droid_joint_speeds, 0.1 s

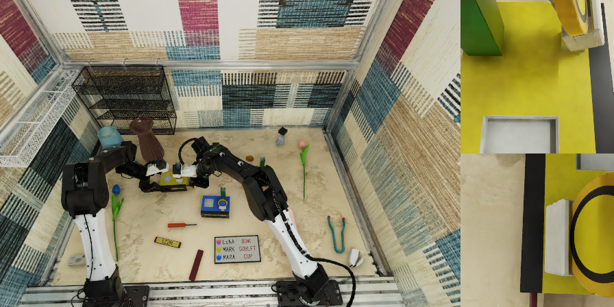R joints 38 141 120 -46 -27 -51, 401 95 45, -2 56 -83, 100 5 2, 3. L joints 4 129 93 -53 43 92, 427 222 31, 4 -67 -74, -100 -5 -1, 77. Camera -116 -60 887, 62 -1 -78, -3 -100 -1

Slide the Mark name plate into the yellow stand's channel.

[0.02, 0.04, 0.07, -0.02, 0.01, 0.03, 0.82, 0.00, 0.00, 0.00, 0.00, 0.00, 0.00, 0.22]
